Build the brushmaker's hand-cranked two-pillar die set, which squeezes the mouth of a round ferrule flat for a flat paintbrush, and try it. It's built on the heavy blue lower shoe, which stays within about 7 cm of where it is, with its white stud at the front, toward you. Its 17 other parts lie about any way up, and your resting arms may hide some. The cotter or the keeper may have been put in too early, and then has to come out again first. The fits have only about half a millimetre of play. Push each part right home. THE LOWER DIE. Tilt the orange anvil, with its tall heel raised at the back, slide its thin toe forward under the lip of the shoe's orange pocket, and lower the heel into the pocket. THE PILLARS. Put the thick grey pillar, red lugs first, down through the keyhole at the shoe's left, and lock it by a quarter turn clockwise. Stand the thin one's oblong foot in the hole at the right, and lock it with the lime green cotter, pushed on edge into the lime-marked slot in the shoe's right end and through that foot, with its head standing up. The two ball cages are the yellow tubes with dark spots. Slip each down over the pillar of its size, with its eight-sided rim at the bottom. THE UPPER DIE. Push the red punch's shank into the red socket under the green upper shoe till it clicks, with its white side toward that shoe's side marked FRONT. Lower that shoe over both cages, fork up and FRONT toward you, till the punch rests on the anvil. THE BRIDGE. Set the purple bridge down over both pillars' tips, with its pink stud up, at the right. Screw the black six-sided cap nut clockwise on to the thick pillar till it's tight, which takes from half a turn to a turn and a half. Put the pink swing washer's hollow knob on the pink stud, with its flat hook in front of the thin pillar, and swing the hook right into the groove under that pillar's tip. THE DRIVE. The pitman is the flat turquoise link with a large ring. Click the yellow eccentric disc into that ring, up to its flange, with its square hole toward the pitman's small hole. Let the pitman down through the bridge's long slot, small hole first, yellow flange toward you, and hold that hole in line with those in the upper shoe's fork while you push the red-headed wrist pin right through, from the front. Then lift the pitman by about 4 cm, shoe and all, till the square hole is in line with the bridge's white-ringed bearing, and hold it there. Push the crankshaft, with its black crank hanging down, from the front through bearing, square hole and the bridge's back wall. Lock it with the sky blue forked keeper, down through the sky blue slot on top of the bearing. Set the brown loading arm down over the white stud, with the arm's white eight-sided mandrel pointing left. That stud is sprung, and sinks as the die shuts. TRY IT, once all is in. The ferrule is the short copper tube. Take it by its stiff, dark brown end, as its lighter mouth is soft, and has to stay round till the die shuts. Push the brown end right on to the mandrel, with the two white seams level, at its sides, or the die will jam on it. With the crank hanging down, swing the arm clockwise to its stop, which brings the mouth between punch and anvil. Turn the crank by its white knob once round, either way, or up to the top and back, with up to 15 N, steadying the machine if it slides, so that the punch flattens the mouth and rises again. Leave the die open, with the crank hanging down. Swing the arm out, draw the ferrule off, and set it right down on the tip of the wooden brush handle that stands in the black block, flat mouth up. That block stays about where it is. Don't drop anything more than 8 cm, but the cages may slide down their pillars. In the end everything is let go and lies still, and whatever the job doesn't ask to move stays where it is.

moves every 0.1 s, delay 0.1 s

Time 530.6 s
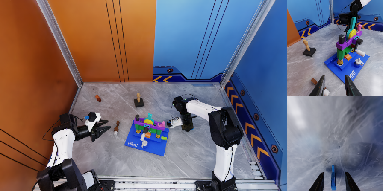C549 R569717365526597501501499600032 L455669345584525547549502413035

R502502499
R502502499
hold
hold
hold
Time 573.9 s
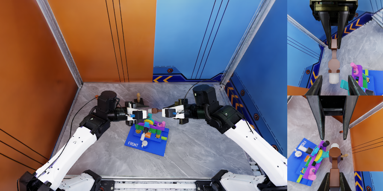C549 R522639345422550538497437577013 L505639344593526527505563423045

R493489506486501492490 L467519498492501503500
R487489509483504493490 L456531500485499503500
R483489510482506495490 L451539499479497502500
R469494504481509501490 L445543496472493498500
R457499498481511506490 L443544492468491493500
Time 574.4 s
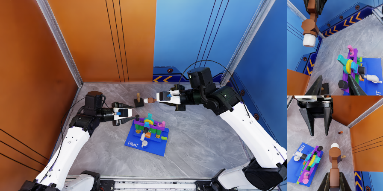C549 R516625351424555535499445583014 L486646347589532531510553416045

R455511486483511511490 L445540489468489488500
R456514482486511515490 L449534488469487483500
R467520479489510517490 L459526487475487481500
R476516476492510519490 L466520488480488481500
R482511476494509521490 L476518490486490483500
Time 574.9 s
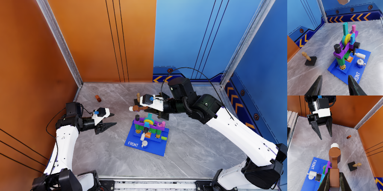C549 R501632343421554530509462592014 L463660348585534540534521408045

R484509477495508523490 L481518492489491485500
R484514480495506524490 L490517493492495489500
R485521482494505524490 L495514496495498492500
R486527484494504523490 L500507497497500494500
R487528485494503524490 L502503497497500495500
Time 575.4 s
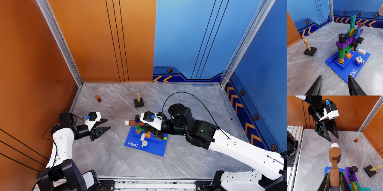C549 R496648330413539530522478595014 L454669345584528547548504412045

R491530487495502524490 L502499498498500495500
R494533488495502524490 L501498499499500496500
R501536491497501522490 L501498499499500496500
R505539493498500520490 L501498499499500496500
R510541497499499516490 L501498499498500496500
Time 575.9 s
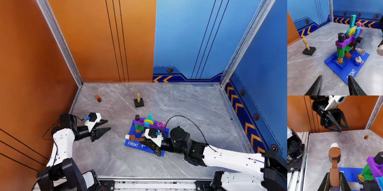C549 R496671323407526527527493596014 L455669345584527547548503412045

R514539499500499513490 L501499500498500497500
R517532500501499510490
R519528500502498508490
R517522504502498505490
R516518509502498502490
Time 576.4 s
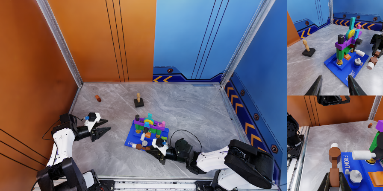C549 R504694322406524526527500596014 L455669345585525547548502412045

R511508513502499502490
R508504514502500501490
R505504507
R502503502
R500503499
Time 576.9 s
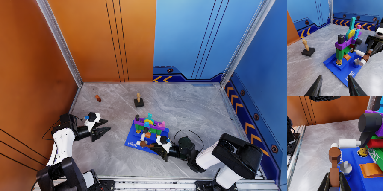C549 R508697328406522528529502596014 L455669345585525547548500412045

R500504500
R500504500
R500504500
R501504500
R501502501
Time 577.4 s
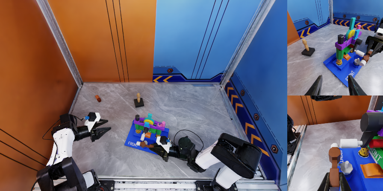C549 R508698327406522527528501596014 L455669345585525547548500412045

hold
hold
hold
hold
R502502503499499498490
R503503506498498497490
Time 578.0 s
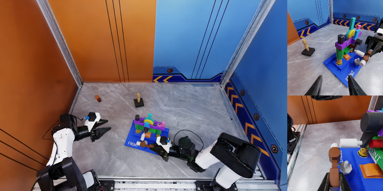C549 R508698328406522527527500596014 L455669345585525547548500412045

R504502509498498497490
R502499509
R502497507
R501496504500498500490
R501497504
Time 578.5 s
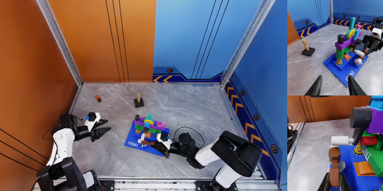C549 R510699332407525526527501596014 L455669345585525547548500412045

R500497505501500500490
R501498507
R500499506
R500501504
R499501501
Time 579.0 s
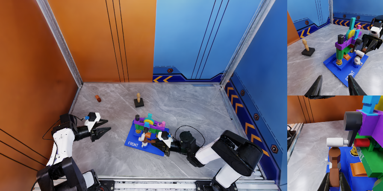C549 R510698334407524527527499596014 L455669345585525547548500412045

hold
hold
hold
R499502501499501499490
R500504500499501498490
R500504500
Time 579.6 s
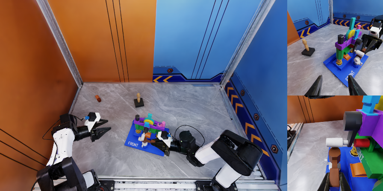C549 R510698334407524526527499596014 L455669345585525547548500412045

R500503500
R500502501
R500503501
R500504502
R500504502
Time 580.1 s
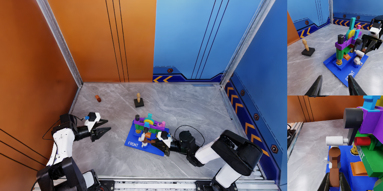C549 R510699334407525526527500596014 L455669345585525547548500412045

R500504502
R500504502
R500503501
R501502501
hold
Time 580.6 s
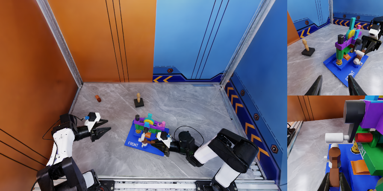C549 R510700334407526526527500596014 L455669345585525547548500412045

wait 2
R501501501
R500502501502501501490
R500504501
R500506501
R501507501
R501507501501501500490
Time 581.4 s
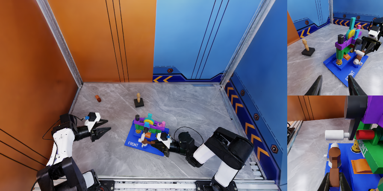C549 R510702334407525526527500596014 L455669345585525547548500412045

R501508500500501499490
R501504500
R501502500
R501502500
R501502500
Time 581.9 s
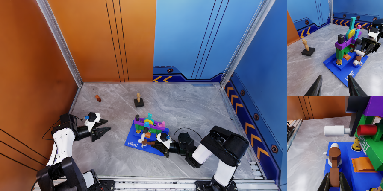C549 R510704334407525526527500596014 L455669345585525547548500412045

R501502500
R501502500
R501502500
R501502501
R501502501
R501502501
R501502501
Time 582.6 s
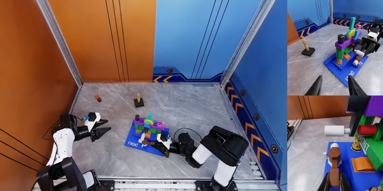C549 R510704334407525527527499596014 L455669345585525547548500412045

R501502500
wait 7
L496505506495498504507
L492510512490495508507
L484513525484490514500
L479514535480485517500
L469512551478476520500
L461511563477467521500
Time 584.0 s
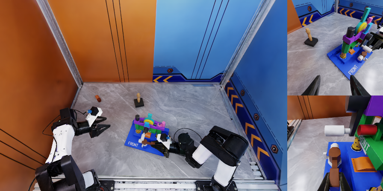C549 R510704334407525527527499596014 L451672352577543548555493417051

L455506573481459519500
L452502578484453517500
L452499578490449512500
L452496578494446509500
L453498575499445506500
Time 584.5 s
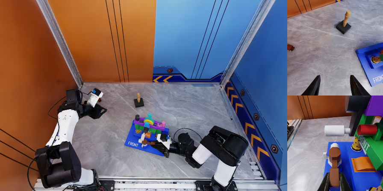C549 R510704334407525527527499596014 L439674377541570559587490451051

L454497574502444505500
L457503569506444503500
L460507566508445503500
L464516556510449503500
L467521550511452503500
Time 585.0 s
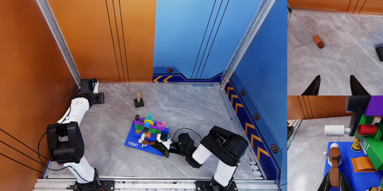C549 R510704334407525527527499596014 L429682401498576566599495509051

L472526539510458504500
L476527533510463505500
L482523525509471505500
L485520519509476506500
L488514514508483505500
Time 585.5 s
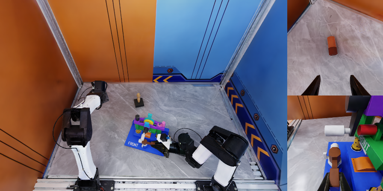C549 R510704334407525527527499596014 L423699411469575558588499548051

L491510513507488505500
L493501511506492504500
L495495510506494503500
L496491510506496503500
L496492509506496503500
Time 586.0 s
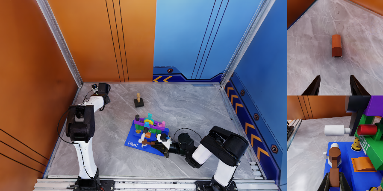C549 R510704334407525527527499596014 L422705413461574555582501557051

L496493508505497503500
L497494507505497503500
L497495507504498502500
L498497505503498501500
L498498503
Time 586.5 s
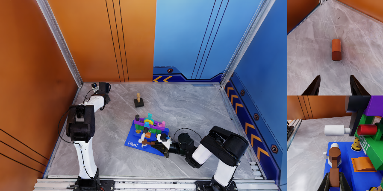C549 R510704334407525527527499596014 L421703414459571557581501559051

hold
hold
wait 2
L500505504
L498509508500502499500
L494517514
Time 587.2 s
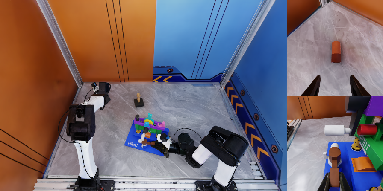C549 R510704334407525527527499596014 L421703416458570557580500560051

L491523517
L490522518
L488520516499502500500
L490515513
L492511513
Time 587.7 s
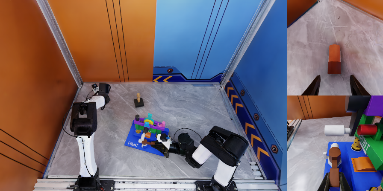C549 R510704334407525527527499596014 L418712421457571556580500560052

L493510510
L493510509
L495508505
L497505503498502499500
L499503501498502499500
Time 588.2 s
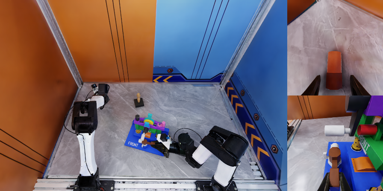C549 R510704334407525527527499596014 L415715425457570557580500560052

L500501501499503499500
L500504498498503499500
L500506497497503499500
L499505496497502499500
L499505496
